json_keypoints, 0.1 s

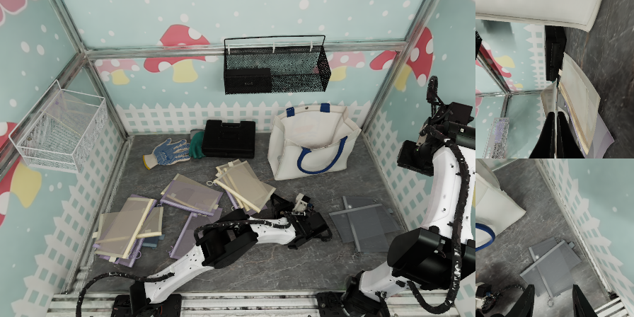R 306 -464 304, 43 -22 -88, -46 -89 0, 37. L 348 -100 65, 93 36 -11, -10 -6 -99, 1. Camera -150 27 886, 64 0 -77, -1 -100 -1
{"right": {"points": [254.4, -437.0, 408.6, 319.1, -438.5, 303.6, 292.8, -489.3, 303.7]}, "left": {"points": [236.6, -143.1, 78.6, 346.8, -100.9, 54.7, 348.8, -99.6, 75.4]}}

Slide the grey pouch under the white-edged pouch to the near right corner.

{"right": {"points": [254.5, -437.0, 408.7, 318.8, -438.9, 303.6, 292.9, -488.7, 303.6]}, "left": {"points": [216.8, -156.6, 84.1, 327.1, -116.4, 57.2, 329.5, -114.8, 77.0]}}
